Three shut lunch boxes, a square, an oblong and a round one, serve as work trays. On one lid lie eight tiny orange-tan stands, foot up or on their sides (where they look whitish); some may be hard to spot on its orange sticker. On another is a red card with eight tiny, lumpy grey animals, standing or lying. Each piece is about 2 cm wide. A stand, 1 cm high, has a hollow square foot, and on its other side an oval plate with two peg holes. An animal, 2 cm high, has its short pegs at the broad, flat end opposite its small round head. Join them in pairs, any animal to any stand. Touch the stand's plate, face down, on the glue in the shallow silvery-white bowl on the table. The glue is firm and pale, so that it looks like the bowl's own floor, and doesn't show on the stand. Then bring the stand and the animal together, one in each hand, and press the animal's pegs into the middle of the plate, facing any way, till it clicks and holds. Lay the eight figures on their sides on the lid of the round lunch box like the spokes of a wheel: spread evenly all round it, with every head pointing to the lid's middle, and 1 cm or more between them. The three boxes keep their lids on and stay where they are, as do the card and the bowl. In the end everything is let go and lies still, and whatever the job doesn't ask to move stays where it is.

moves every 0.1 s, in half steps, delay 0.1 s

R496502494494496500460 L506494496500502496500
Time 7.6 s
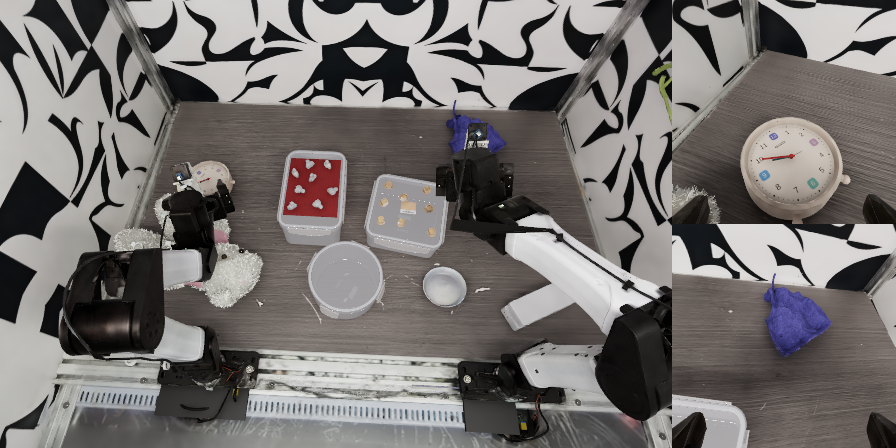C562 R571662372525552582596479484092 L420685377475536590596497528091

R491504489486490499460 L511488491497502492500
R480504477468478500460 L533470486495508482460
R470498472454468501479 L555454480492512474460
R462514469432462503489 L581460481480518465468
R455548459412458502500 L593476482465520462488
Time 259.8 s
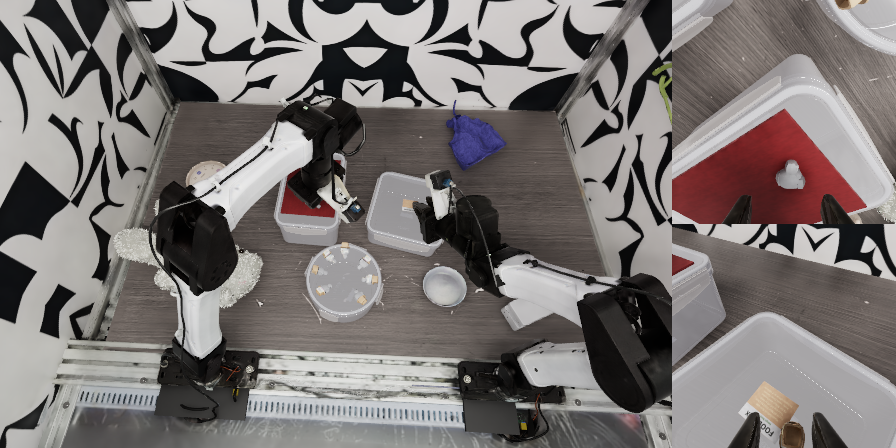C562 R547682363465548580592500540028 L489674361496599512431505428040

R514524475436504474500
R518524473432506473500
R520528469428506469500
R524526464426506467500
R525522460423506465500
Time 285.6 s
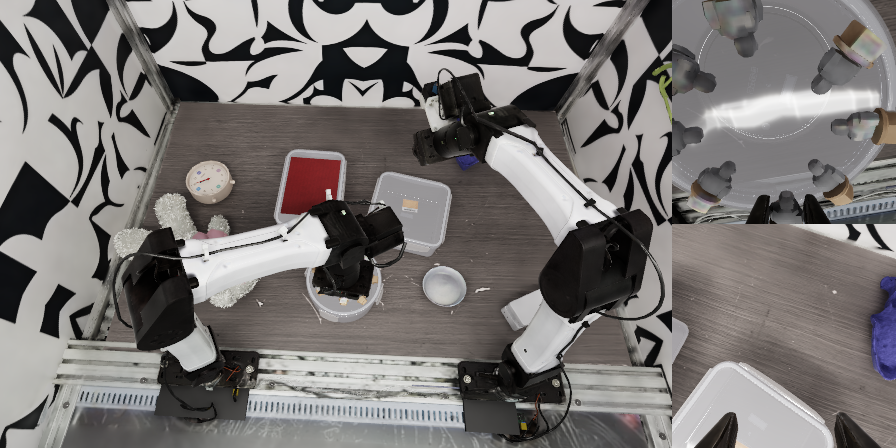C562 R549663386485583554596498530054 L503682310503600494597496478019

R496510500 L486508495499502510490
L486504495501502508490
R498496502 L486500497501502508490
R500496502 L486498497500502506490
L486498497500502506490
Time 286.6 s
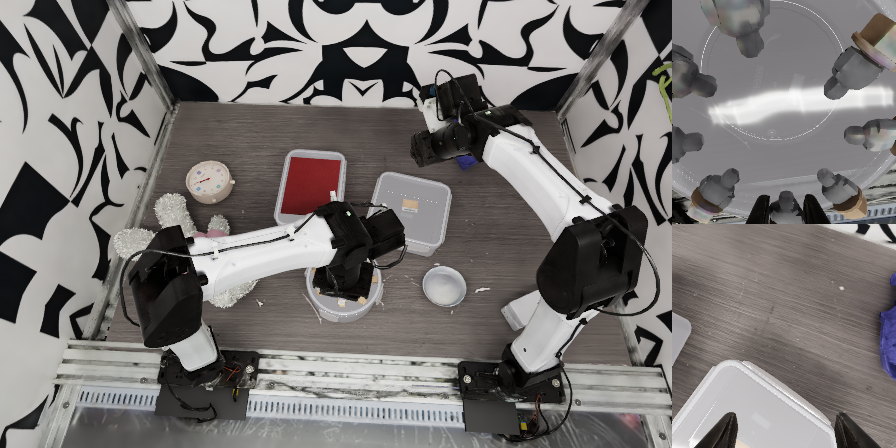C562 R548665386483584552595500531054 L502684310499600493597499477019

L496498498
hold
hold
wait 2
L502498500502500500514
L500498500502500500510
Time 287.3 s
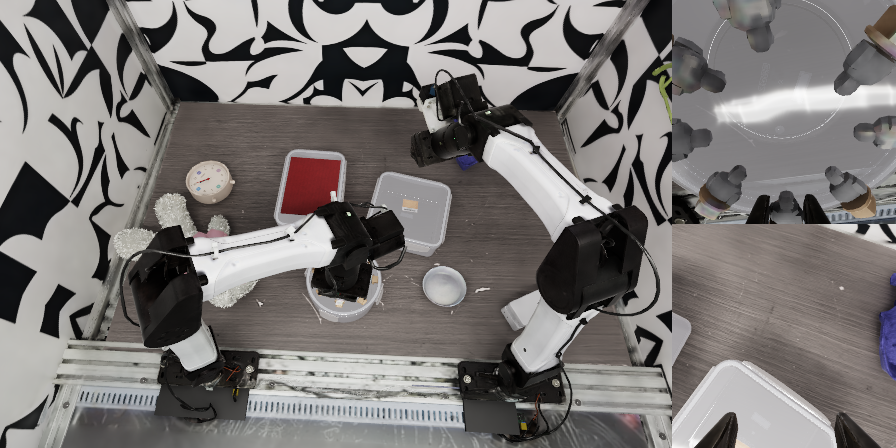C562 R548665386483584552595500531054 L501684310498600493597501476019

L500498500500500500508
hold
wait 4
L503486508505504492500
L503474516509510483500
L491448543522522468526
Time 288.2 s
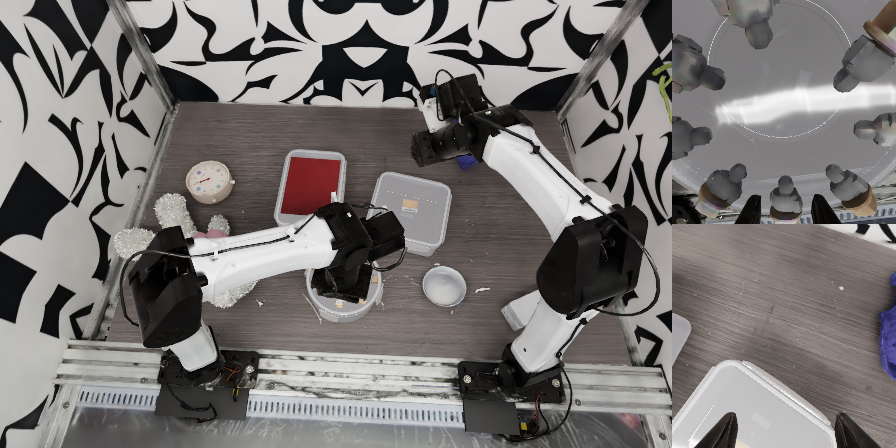C562 R548665386483584552595500531054 L501684310498600494597500475029

L479430570533532456526
L457424603549538455515
L446428620561542458500
L438436626570542471500
L437438631575540481500
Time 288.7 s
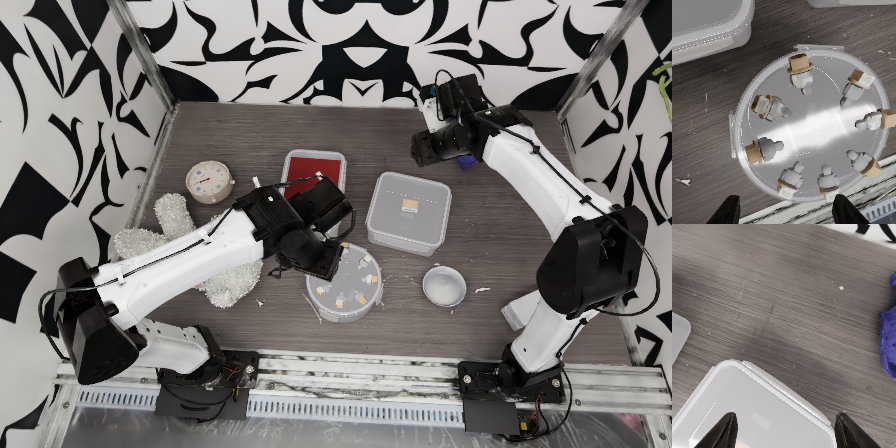C562 R548665386483584552595500531054 L490671323522597514590485459054

L448442618568532491500
L455448605560526496500
L479464576544518499500
L492476553530512498500
L506482534520510497500
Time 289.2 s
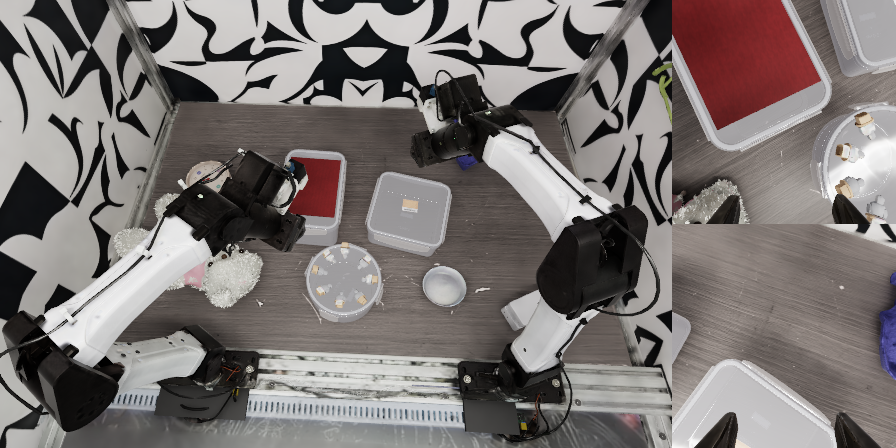C562 R549665386483584552595500531054 L476664339529587539584497446054

L512484525516506495500
L511484521514504493500
L511486521512502493500
L511484521512502493500
L511486521512500493500
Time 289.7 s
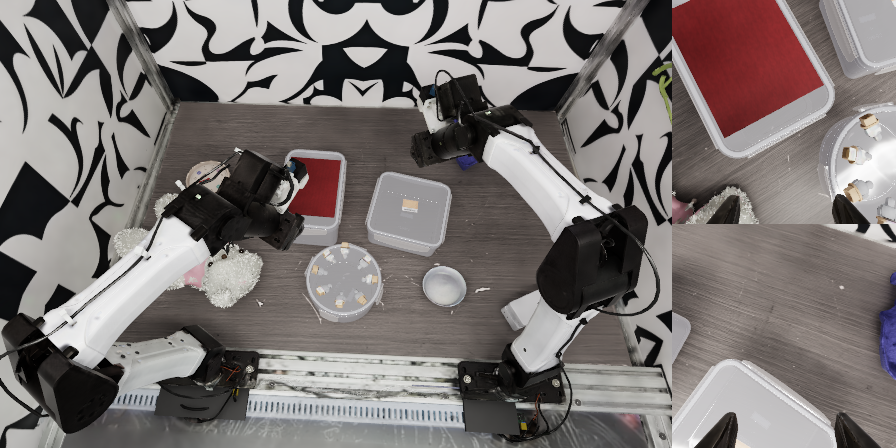C562 R549665386483584552595500531054 L476663341529586541582500443054

L511488517510500493500
L507490514506500496500
L505494508
L502496504
hold
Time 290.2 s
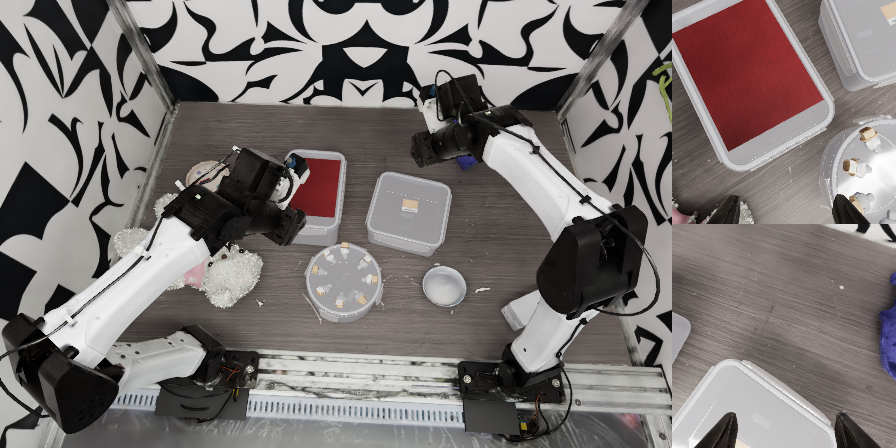C562 R549665386483584552595500531054 L477662343531584545582500443054

hold
hold
hold
hold
hold
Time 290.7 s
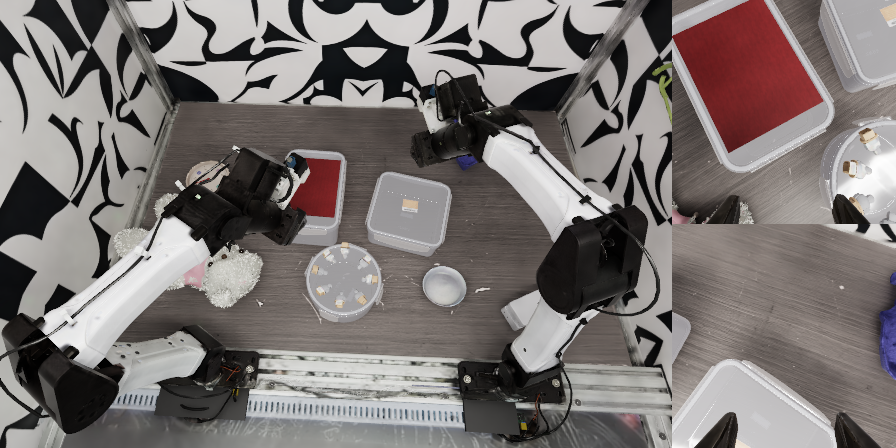C562 R549665386483584552595500531054 L477662343531584545582500443054

hold
hold
hold
hold
hold
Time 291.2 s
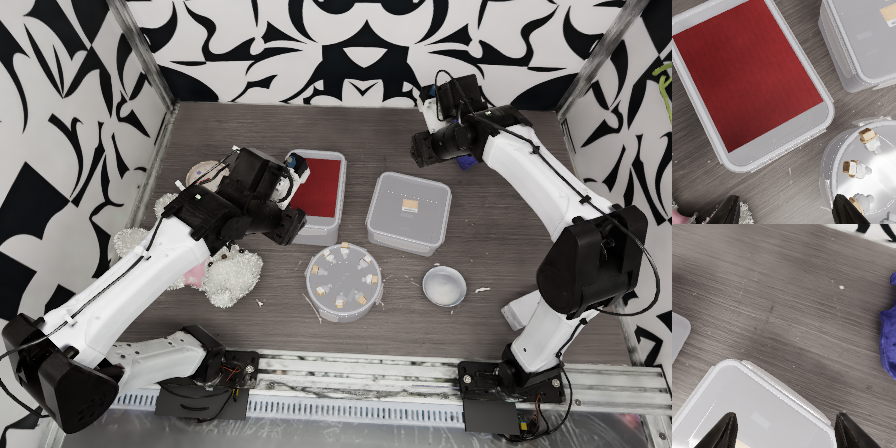C562 R549665386483584552595500531054 L477662343531584545582500443054

hold
hold
hold
hold
hold
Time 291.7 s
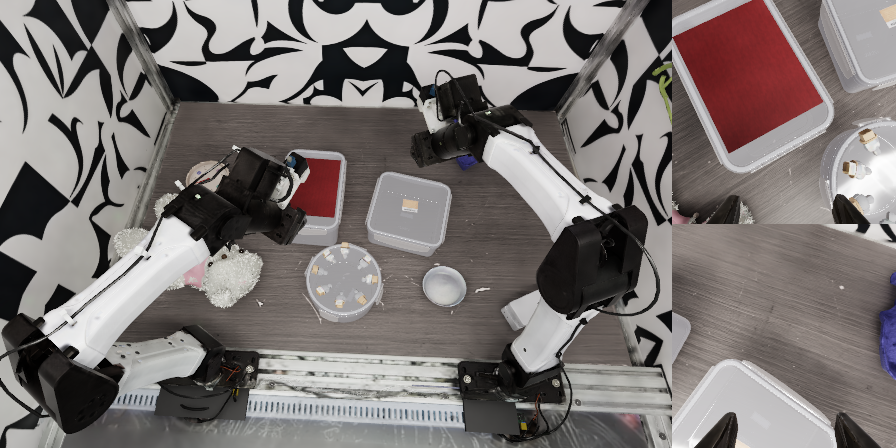C562 R549665386483584552595500531054 L478661343531583545582500443054

done
